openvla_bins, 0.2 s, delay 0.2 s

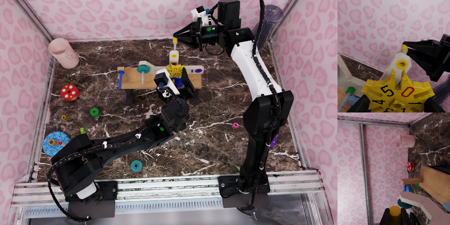R 31 -270 717, -96 -5 29, 26 32 91, 14. L 21 -132 695, -2 -93 37, 89 -19 -41, 66. Camera 879, 0 -34 -94

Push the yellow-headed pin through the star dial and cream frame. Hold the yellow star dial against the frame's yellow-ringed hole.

128 128 128 128 128 128 1 128 125 129 128 128 127 145
